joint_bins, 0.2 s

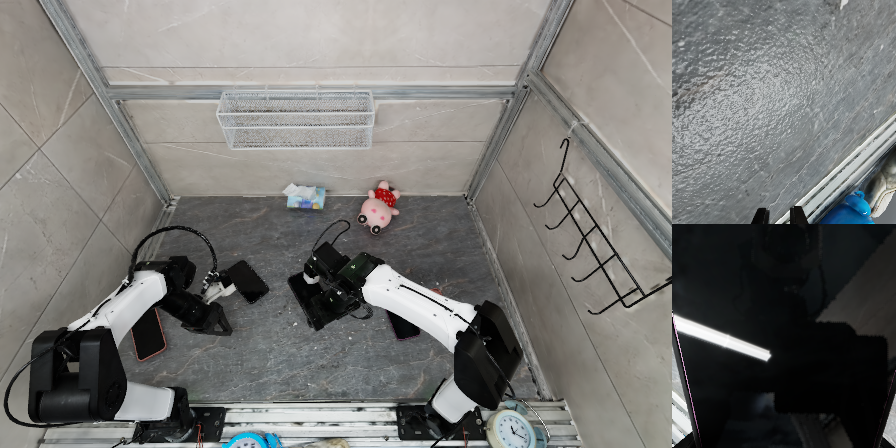R joints 48 91 74 -56 -11 15, 212 -31 137, 4 34 -94, 56 -79 -26, 74. L joints 2 82 52 -71 33 23, 190 219 94, -16 -55 -82, -26 -78 57, 12. Camera -117 -57 888, 64 -1 -77, -1 -100 0

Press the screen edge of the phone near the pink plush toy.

134 135 138 112 140 116 168 127 121 114 138 128 126 32
